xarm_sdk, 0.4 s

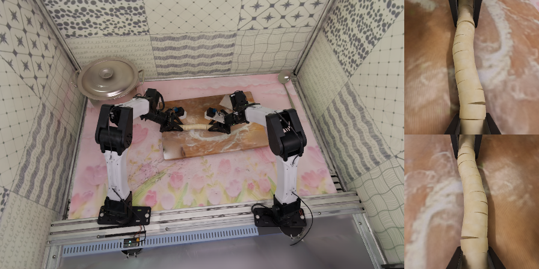R 395 -37 34, 5 76 -65, 100 -3 3, 24. L 392 106 36, -3 -78 -62, -100 5 -1, 23. Camera -185 20 944, 51 -1 -86, 1 -100 2
right.set_servo_cartesian([395.2, -36.7, 34.4, 177.0, -49.6, 90.6])
right.set_gripper_position(221)
left.set_servo_cartesian([391.5, 106.0, 35.7, -179.4, -51.3, -93.1])
left.set_gripper_position(218)

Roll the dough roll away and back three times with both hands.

right.set_servo_cartesian([379.4, -33.1, 35.4, 181.5, -49.2, 87.7])
right.set_gripper_position(209)
left.set_servo_cartesian([385.4, 108.6, 35.9, -180.0, -49.4, -92.5])
left.set_gripper_position(208)
